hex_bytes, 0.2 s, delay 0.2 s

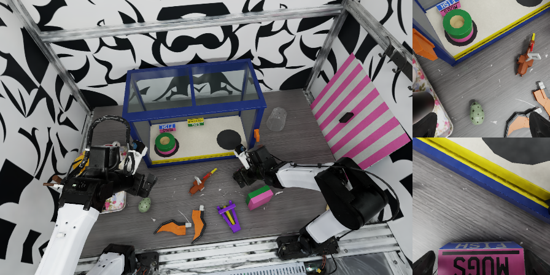R 131 867 411, -35 83 43, 79 1 61, 95. L -228 670 307, 24 82 52, 91 0 -41, 94. Camera 889, -2 83 56, 100 3 0

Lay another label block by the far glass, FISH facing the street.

8008008008008008000017FF7FB800800800800001
